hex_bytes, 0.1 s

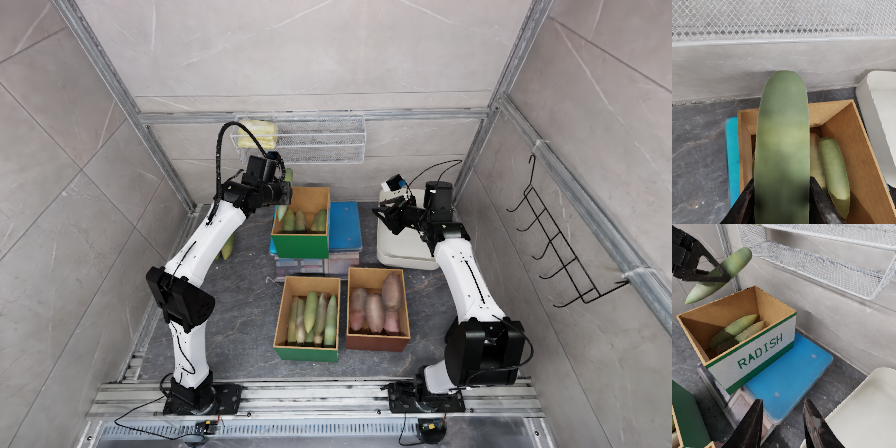R 117 590 535, -67 37 64, 69 0 73, 30. L -170 608 624, 21 66 73, 98 -12 -17, 35. Camera 913, -1 78 63, 100 2 0

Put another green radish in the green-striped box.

800800800800800800ADB7B787A8917FC8047F7FFF
